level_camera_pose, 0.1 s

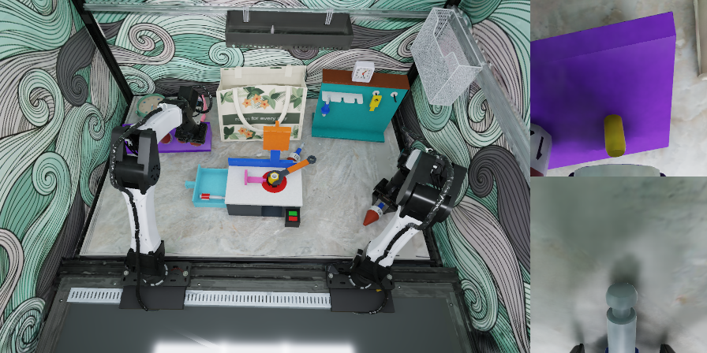R 409 913 425, -13 98 -14, 71 0 -71, 44. L -240 860 669, 5 95 30, 99 0 -16, 44. Camera 931, 1 86 51, 100 -1 0
R602728356487598486571500429044 L440715417505595530599500484044

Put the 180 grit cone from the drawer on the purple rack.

R603728357488598487571500429044 L440715417505595530599500483000
